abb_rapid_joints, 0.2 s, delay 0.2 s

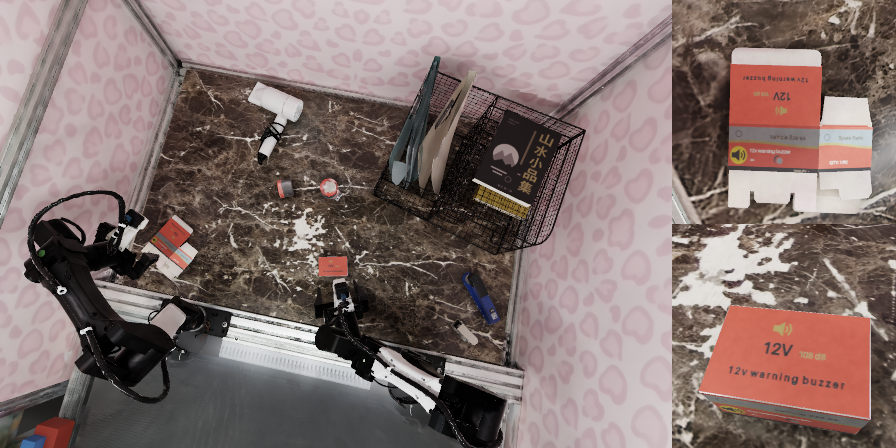R joints 79 71 16 8 42 42, 160 -72 50, 74 36 -56, 39 -92 -8, 96. L joints 58 72 60 -75 22 82, 163 441 144, 33 -17 -93, -43 -90 1, 96. Camera 159 -73 1068, 17 4 -98, 20 -98 0
T_ROB_R: MoveAbsJ [79.1,71.0,15.7,8.5,42.0,41.6], vmax, fine, tool0;
T_ROB_R: g_MoveTo 95.8;
T_ROB_L: MoveAbsJ [57.8,71.7,59.9,-75.1,22.0,82.2], vmax, fine, tool0;
T_ROB_L: g_MoveTo 96.0;

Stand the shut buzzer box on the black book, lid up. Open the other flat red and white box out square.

T_ROB_R: MoveAbsJ [79.5,69.4,15.7,11.3,43.6,40.3], vmax, fine, tool0;
T_ROB_R: g_MoveTo 96.2;
T_ROB_L: g_MoveTo 95.9;
